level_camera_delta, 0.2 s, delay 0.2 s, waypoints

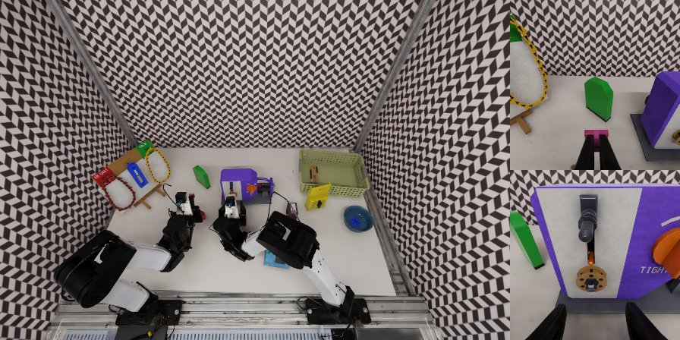R -91 814 481, -3 21 98, 100 -1 4, 58. L -246 737 461, -5 11 99, 100 0 5, 4. Camera 878, 0 78 63, 100 0 0

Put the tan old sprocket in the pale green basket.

R498501498500499499501 L500500500501500501496
